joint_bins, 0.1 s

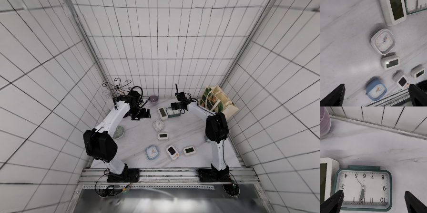R joints 22 126 104 -29 7 7, 539 -103 116, 62 11 -77, 22 -97 4, 93. L joints -13 99 94 -74 18 -12, 340 178 203, 12 -36 -93, -6 -93 35, 92. Camera -54 60 800, 65 0 -76, 0 -100 0

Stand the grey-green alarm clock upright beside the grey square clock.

128 132 128 131 128 128 255 128 128 128 128 128 128 255
